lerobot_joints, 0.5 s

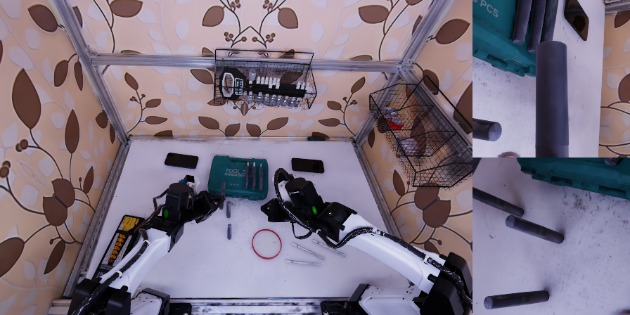R joints 42 77 58 -24 -7 38, 273 -28 185, 45 58 -68, 27 -81 -52, 3. L joints -16 69 36 2 30 -59, 310 120 171, 56 -70 -44, 7 -49 87, 13. Camera -107 92 909, 63 -3 -77, -2 -100 3
{"right_j1.pos": 42.2, "right_j2.pos": 77.1, "right_j3.pos": 57.6, "right_j4.pos": -23.5, "right_j5.pos": -7.0, "right_j6.pos": 37.8, "right_grip.pos": 3, "left_j1.pos": -16.2, "left_j2.pos": 68.6, "left_j3.pos": 35.9, "left_j4.pos": 1.5, "left_j5.pos": 30.4, "left_j6.pos": -59.2, "left_grip.pos": 14}

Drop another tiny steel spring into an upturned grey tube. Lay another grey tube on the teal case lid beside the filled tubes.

{"right_j1.pos": 38.2, "right_j2.pos": 72.4, "right_j3.pos": 54.9, "right_j4.pos": -6.5, "right_j5.pos": -18.7, "right_j6.pos": 27.5, "right_grip.pos": 0, "left_j1.pos": -18.6, "left_j2.pos": 69.6, "left_j3.pos": 29.5, "left_j4.pos": 30.8, "left_j5.pos": 28.0, "left_j6.pos": -42.7, "left_grip.pos": 0}
